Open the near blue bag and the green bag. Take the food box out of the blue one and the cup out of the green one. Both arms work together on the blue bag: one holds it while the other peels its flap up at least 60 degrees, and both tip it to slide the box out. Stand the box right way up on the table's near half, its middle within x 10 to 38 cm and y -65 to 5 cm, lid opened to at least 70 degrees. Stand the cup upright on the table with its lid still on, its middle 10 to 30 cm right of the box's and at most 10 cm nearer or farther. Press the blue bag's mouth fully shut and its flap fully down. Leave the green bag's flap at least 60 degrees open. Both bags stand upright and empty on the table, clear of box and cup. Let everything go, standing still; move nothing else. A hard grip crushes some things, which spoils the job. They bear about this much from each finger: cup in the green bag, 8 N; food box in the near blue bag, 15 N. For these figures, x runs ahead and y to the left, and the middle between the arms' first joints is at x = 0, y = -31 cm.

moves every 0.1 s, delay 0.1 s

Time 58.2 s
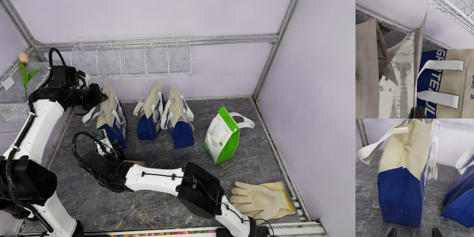C550 R431658351473531591595493530031 L422637394536565567580442513001

R497494519502498504500
R497495517501498503500
R496495515501498503500
R496494514501498503500
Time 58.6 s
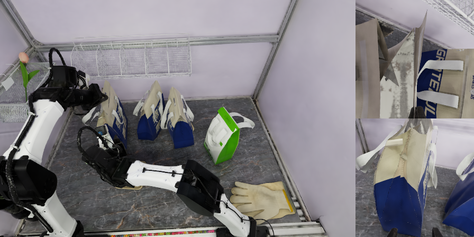C550 R430657356472529592595496530031 L422637394536565567580442513001

R497494514501498503500
R498495512501498502500
R498496510
R498496507
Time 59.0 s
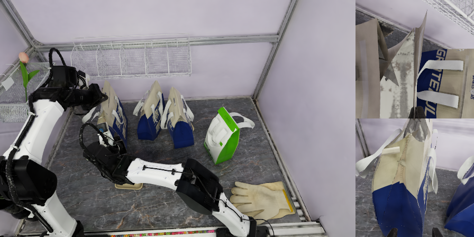C550 R430656358472529592595498530031 L422637394536565567580442513001

R497497506
R498497506
R498497506
R499497505
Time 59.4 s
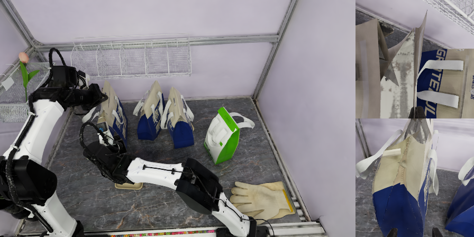C550 R430656359471528591595498531031 L422637394536565567580442513001

R499498503
R499499501
hold
hold
